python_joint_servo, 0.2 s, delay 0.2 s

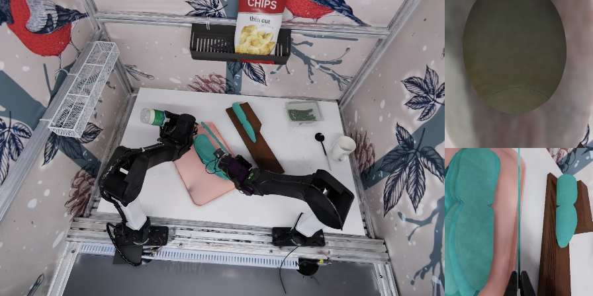R joints 56 90 45 -5 38 -7, 289 -55 95, 78 9 -62, 51 -68 53, 2. L joints -26 102 57 16 -61 103, 446 243 170, 77 59 -24, -54 39 -75, 62. Camera -151 11 969, 50 -2 -87, 0 -100 2
right.servo_j([0.973, 1.569, 0.790, -0.096, 0.655, -0.130])
right.gripper.move(0.002)
left.servo_j([-0.459, 1.783, 0.990, 0.286, -1.063, 1.802])
left.gripper.move(0.062)

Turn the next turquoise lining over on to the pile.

right.servo_j([1.224, 1.816, 0.908, -0.269, 1.058, -0.041])
right.gripper.move(0.001)
left.servo_j([-0.412, 1.688, 0.823, 0.380, -1.082, 1.775])
left.gripper.move(0.022)
